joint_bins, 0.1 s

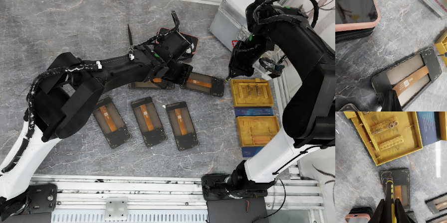R joints -4 106 84 -67 -1 108, 349 -320 99, 1 1 -100, -93 37 -1, 14. L joints -48 140 107 -18 17 -25, 370 -182 22, 18 -63 -76, -55 -70 45, 0. Camera -8 10 707, 34 -17 -93, -6 -99 15

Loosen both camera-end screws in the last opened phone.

128 128 128 128 128 128 0 128 128 128 128 129 128 0
